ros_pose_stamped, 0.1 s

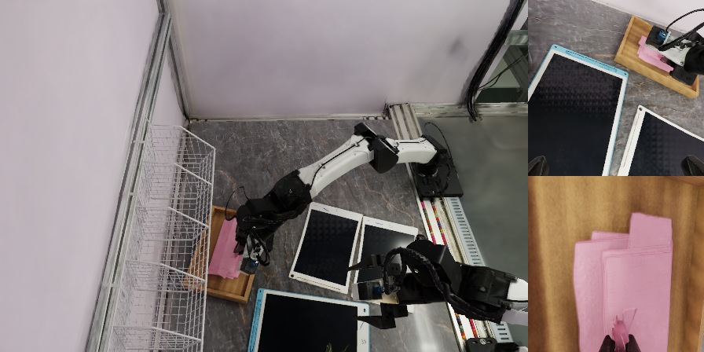R 576 -27 37, 55 12 -82, 82 -22 52, 9. L 320 161 202, 77 -18 -62, 5 -94 33, 90. Camera 520 483 1023, -1 -61 -79, -100 2 0
right_pose: {position: {x: 0.5757, y: -0.0271, z: 0.0371}, orientation: {x: 0.734, y: 0.611, z: 0.262, w: 0.138}}
right_gripper: {position: 0.0085}
left_pose: {position: {x: 0.3201, y: 0.1609, z: 0.2018}, orientation: {x: 0.895, y: 0.092, z: 0.413, w: 0.142}}
left_gripper: {position: 0.0898}

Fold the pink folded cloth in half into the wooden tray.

right_pose: {position: {x: 0.5749, y: -0.0280, z: 0.0354}, orientation: {x: 0.734, y: 0.612, z: 0.259, w: 0.138}}
right_gripper: {position: 0.0000}
left_pose: {position: {x: 0.3201, y: 0.1609, z: 0.2019}, orientation: {x: 0.895, y: 0.092, z: 0.413, w: 0.142}}
